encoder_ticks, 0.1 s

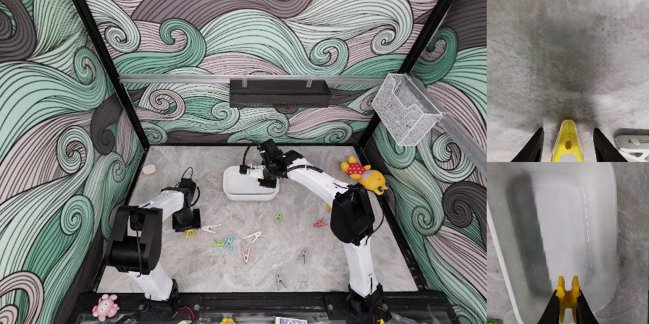R joints 34 125 108 -47 0 -52, 441 -10 112, 38 25 -89, 93 -12 36, 16. L joints -6 97 53 -46 0 -17, 269 277 13, 1 0 -100, 20 -98 0, 49. Camera -118 74 872, 65 -1 -76, 0 -100 1
2430,3465,3282,1508,2043,1459,16,1982,3148,2648,1526,2048,1851,49

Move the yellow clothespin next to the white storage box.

2415,3549,3394,1547,2050,1279,0,1979,3157,2638,1529,2046,1854,48
